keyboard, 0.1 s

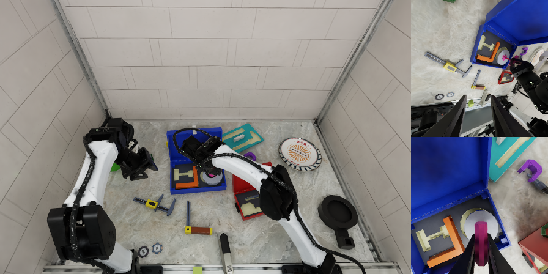R 35 796 512, 16 90 42, 95 -3 -30, 18. L -193 677 417, 42 90 15, 80 -44 40, 41. Camera 886, 1 76 65, 100 -1 0

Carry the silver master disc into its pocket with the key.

R> a1 x7
